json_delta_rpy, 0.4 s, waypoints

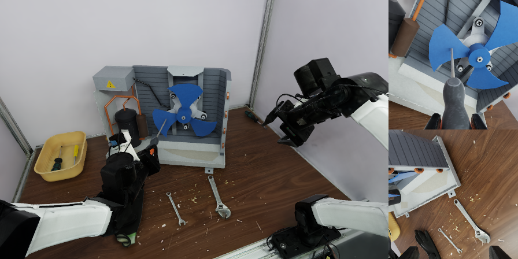R 201 -274 279, 58 15 -80, -66 -48 -57, 61. L 326 78 206, 86 -49 -10, -36 -74 56, 29. Camera -191 114 657, 76 -27 -59, -34 -94 0

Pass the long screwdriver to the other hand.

{"right": {"position": {"x": 0.3, "y": 0.3, "z": 0.1}, "rotation": {"roll": 0.1, "pitch": -0.1, "yaw": 0.1}}, "left": {"position": {"x": 1.0, "y": -3.3, "z": -22.0}, "rotation": {"roll": 12.2, "pitch": -3.4, "yaw": 0.2}, "grip": 0.00}}
